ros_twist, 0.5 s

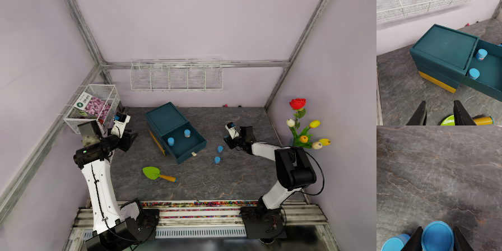R 417 -198 73, 65 36 -68, 48 -88 0, 32. L 281 306 331, 75 -42 -51, -48 -88 1, 34. Camera -126 70 891, 62 -2 -78, -2 -100 1

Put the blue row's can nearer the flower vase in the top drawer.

right_twist: {linear: {x: -0.026, y: 0.150, z: 0.200}, angular: {x: -0.03, y: 0.02, z: -0.01}}
right_gripper: {position: 0.026}
left_twist: {linear: {x: 0.000, y: 0.000, z: 0.000}, angular: {x: 0.00, y: 0.00, z: 0.00}}
left_gripper: {position: 0.034}
